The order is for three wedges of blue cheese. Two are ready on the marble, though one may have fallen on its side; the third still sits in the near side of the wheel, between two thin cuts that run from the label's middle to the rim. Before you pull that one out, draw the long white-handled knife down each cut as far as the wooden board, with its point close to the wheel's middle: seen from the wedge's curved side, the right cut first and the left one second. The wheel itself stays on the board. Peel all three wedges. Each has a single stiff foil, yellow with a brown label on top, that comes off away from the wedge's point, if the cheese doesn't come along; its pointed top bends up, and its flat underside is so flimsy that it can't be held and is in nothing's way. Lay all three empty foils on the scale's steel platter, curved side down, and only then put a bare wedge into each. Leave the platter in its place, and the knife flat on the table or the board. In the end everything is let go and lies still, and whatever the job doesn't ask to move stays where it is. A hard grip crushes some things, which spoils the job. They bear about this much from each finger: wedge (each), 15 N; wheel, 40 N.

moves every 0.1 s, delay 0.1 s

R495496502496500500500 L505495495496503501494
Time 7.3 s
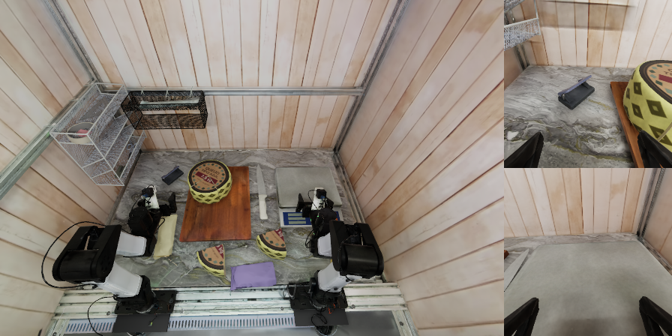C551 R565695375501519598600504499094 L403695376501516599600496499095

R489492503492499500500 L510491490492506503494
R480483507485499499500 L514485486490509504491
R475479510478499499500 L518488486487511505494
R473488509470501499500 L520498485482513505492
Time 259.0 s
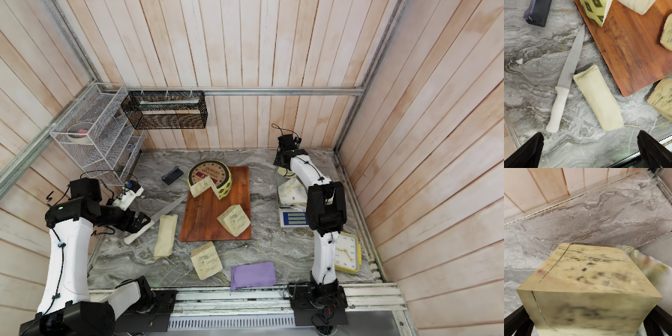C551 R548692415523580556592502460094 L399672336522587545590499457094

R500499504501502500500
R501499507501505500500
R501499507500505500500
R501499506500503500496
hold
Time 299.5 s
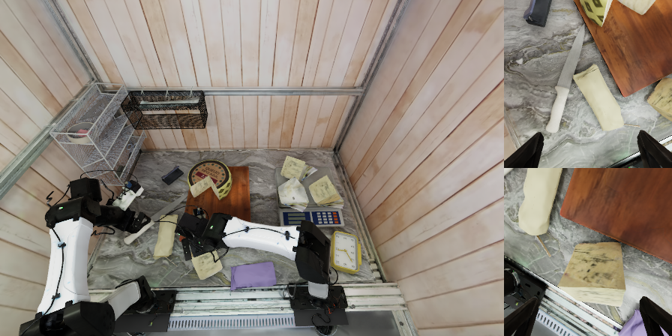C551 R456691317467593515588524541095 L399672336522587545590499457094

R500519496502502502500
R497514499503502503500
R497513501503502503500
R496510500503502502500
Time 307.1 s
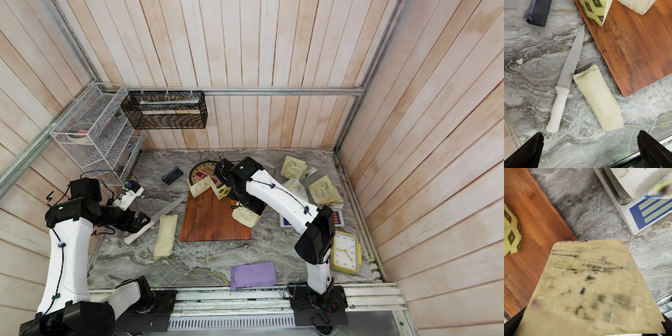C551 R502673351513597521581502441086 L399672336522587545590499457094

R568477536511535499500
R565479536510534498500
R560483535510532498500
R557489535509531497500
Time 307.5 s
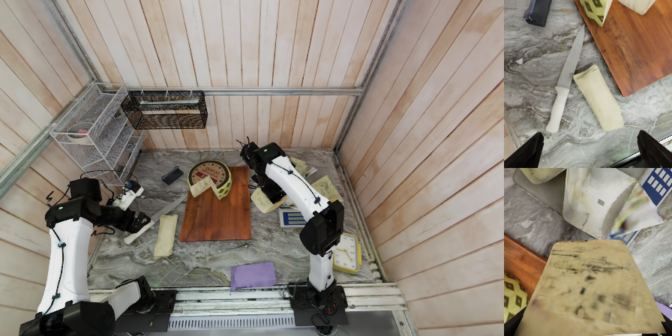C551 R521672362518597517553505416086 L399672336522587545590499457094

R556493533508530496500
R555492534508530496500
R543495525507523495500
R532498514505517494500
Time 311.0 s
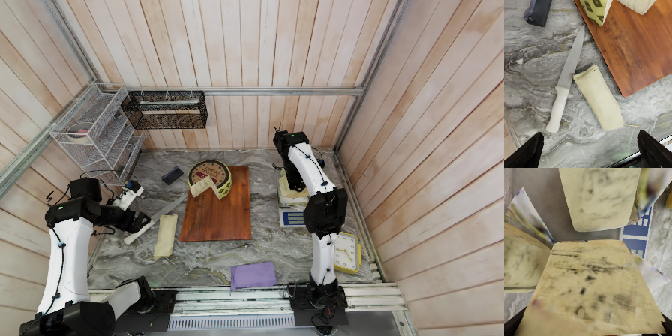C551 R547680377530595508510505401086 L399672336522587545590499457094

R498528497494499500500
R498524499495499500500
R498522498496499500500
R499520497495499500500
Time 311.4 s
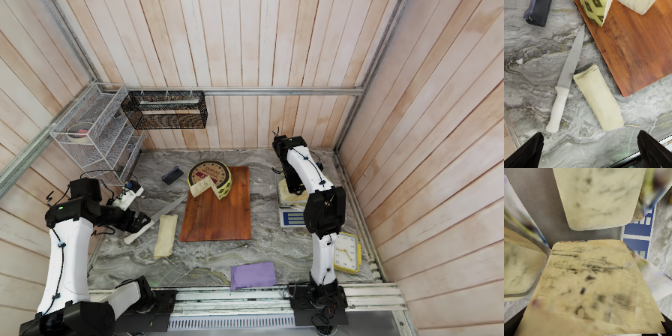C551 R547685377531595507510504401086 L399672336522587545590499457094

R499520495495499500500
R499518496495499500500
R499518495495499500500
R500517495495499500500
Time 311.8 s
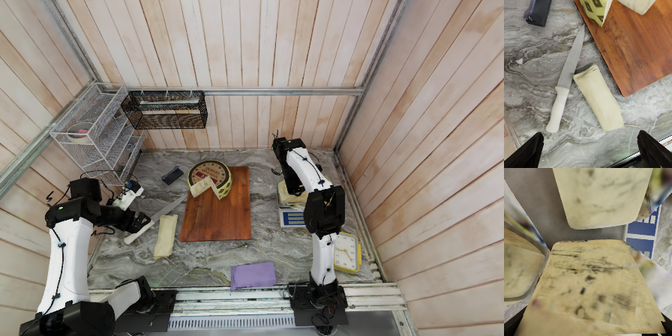C551 R547688377531595507510504401086 L399672336522587545590499457094

R500519494495499500500
R500517494495499500500
R500514494495499500500
R500511494495499500500
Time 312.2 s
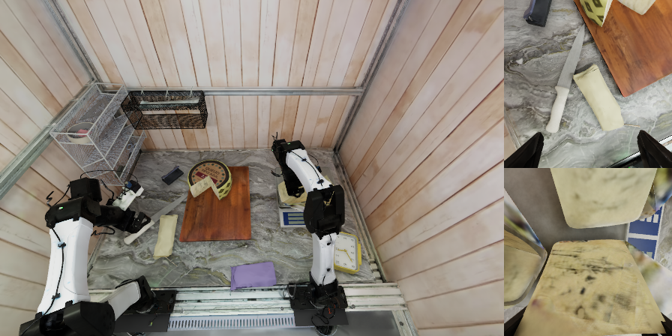C551 R547690377531595506510503401086 L399672336522587545590499457094

R500510494495499500514
R500510493495499500510
R500510493495499500506
R499510492494499501500
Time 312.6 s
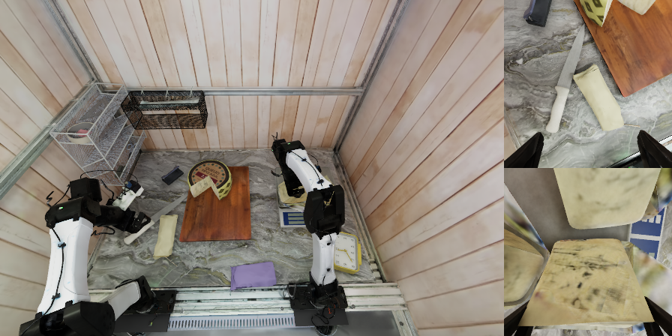C551 R547690378531595507510504401094 L399672336522587545590499457094

R499511492494499501500
R499510493495499501500
R499509494496500501500
R499507494496500501500
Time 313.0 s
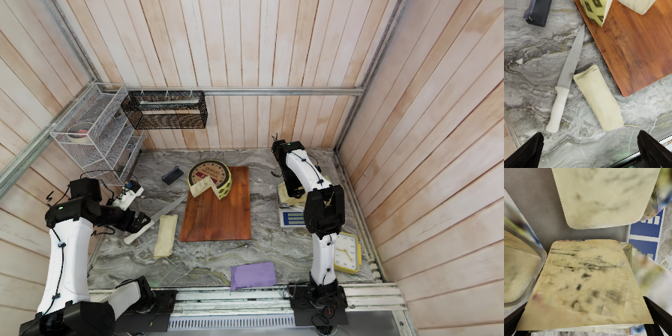C551 R547691377531595506511503401094 L399672336522587545590499457094

R499505495496500501500
R499504495496500501500
R499504495496500501500
R499504495496500501500
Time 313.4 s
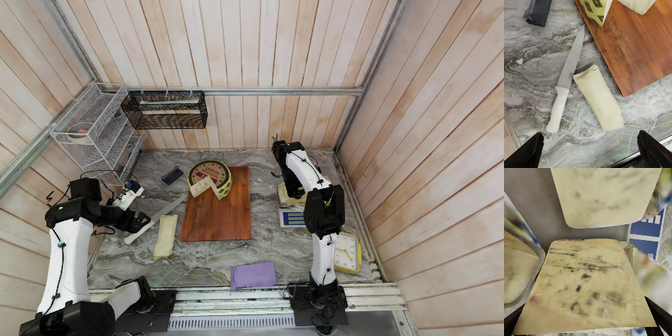C551 R547691377531595506511503401094 L399672336522587545590499457094

R499504495497500500500
R500503496497500500500
R500503496
R500503496
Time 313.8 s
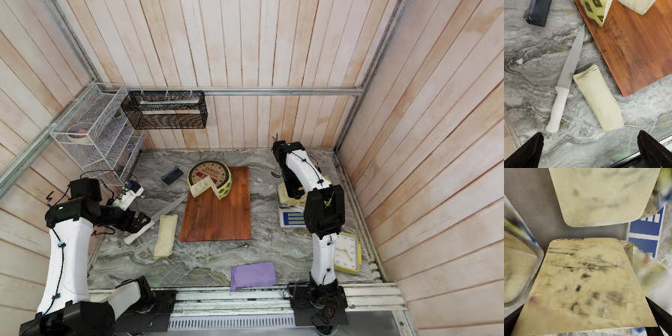C551 R547691377530595505511502401094 L399672336522587545590499457094

R500503497
R500503498
R500503499
R500502500
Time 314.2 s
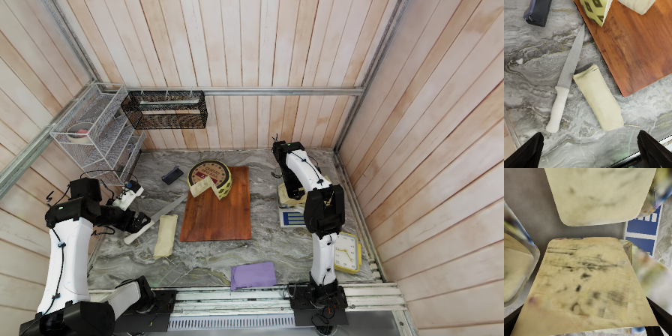C551 R547692376530595504511500401095 L399672336522587545590499457094

hold
hold
hold
hold
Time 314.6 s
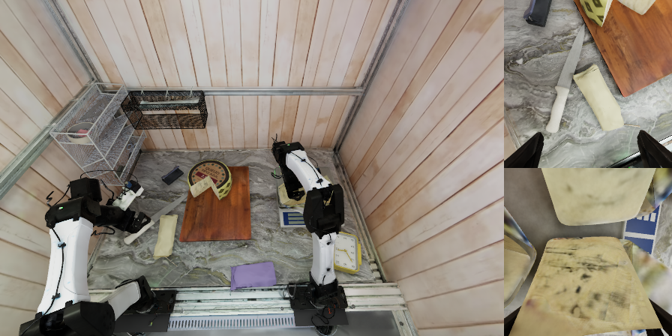C551 R547692376530595503511499401095 L399672336522587545590499457094

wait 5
R500494501
R500489501
R499480501
R498471502
R497464503506500501500
R496462503509500502500
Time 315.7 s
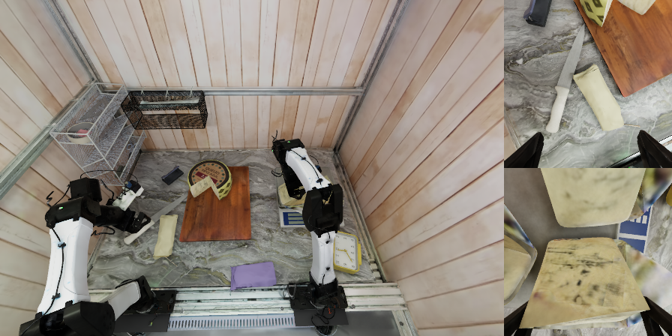C551 R547688375531595500511496401095 L399672336522587545590499457094

R495468504510500502500
R495468505511500502500
R492469498511492501500
R490471492511485501500
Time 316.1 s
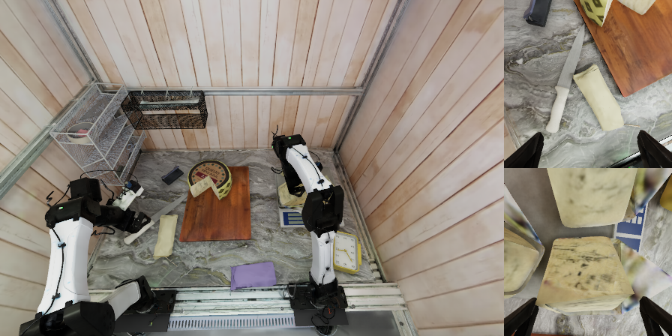C551 R546683375530595501512498401095 L399672336522587545590499457094

R483469480512472499500
R478468479514462499500
R474467480517454499500
R472468484518451500500
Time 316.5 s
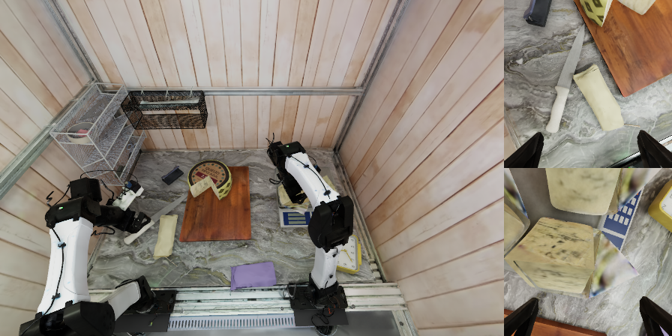C551 R543679362530595508538496408095 L399672336522587545590499457094

R472469486518450499500
R471470487517450499500
R469470486517450499500
R469470485516450500500
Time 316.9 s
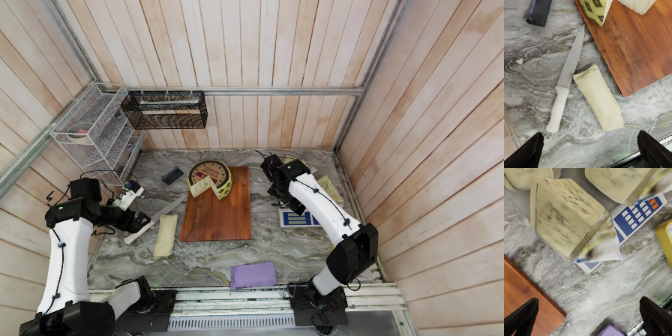C551 R536673351522594526578499437095 L399672336522587545590499457094

R468469483516450500500
R467469481515450501500
R469473485514457502500
R472476489512464504500
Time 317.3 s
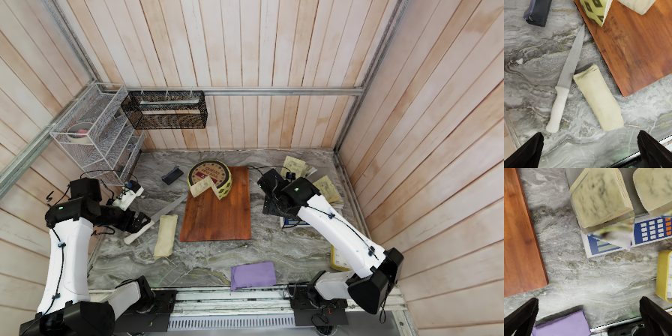C551 R529668340509592538599497483095 L399672336522587545590499457094

R478481500510477505500
R481484507510487507500
R484486510509493508500
R484485511509496509500
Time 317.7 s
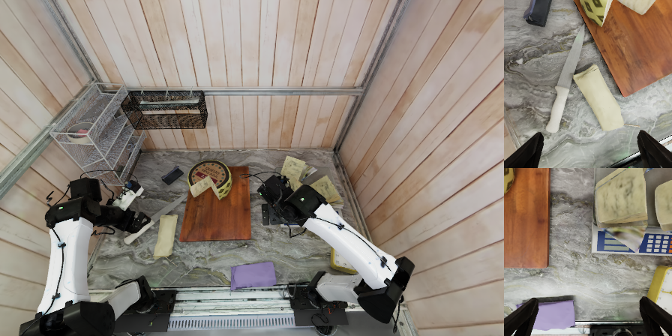C551 R527666337503592540600494506095 L399672336522587545590499457094

R484485511509497510500
R484485511509498510500
R486485511509498510500
R488487510508499508500
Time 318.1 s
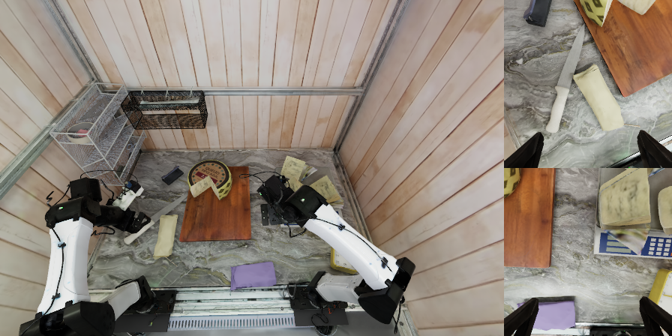C551 R526665337501591542600496508095 L399672336522587545590499457094

R491491509506500506500
R493495507504500504500
R495497505502500502500
R498498502
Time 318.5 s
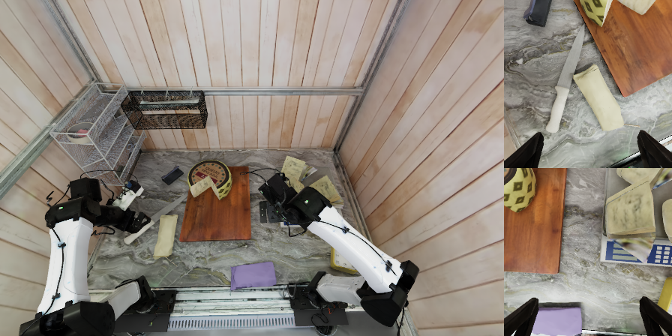C551 R523663339495588547600501509095 L399672336522587545590499457094

hold
hold
hold
hold
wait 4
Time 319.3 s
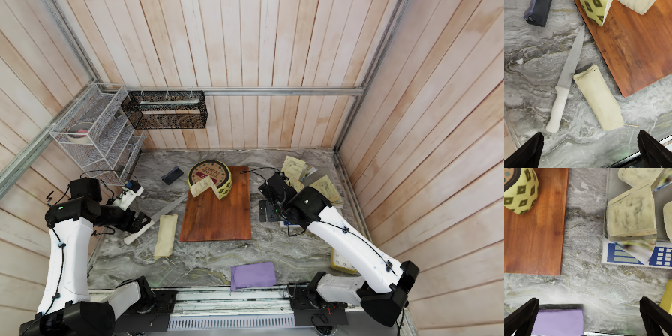C551 R523662340494588548600502509095 L399672336522587545590499457094

hold
hold
hold
hold
hold
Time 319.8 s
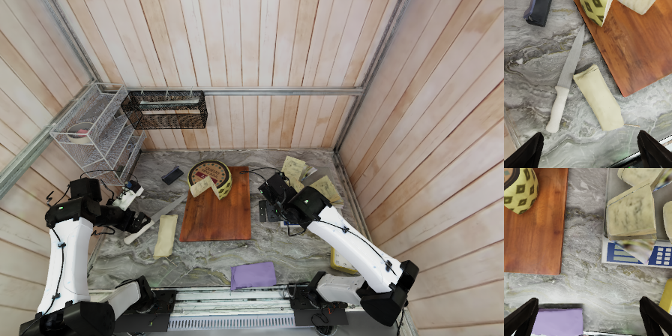C551 R523662339495588547600501509095 L399672336522587545590499457094

done
